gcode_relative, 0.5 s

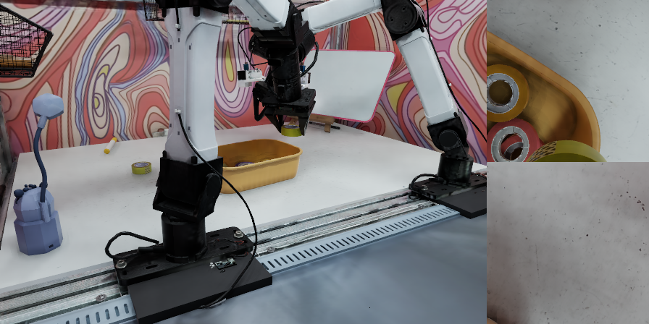R 411 -65 118, 30 17 -94, 50 -87 0, 58. L 217 -26 124, 26 -33 -91, -79 -62 -1, 48. Camera -461 437 320, 85 -42 -32, -45 -89 0

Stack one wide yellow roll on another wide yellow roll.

T1 G91 G1 X0.0 Y0.0 Z0.0 A0.0 B0.0 C0.0 S56.3
T2 G91 G1 X52.6 Y121.3 Z-6.2 A0.2 B0.2 C-4.7 S36.9
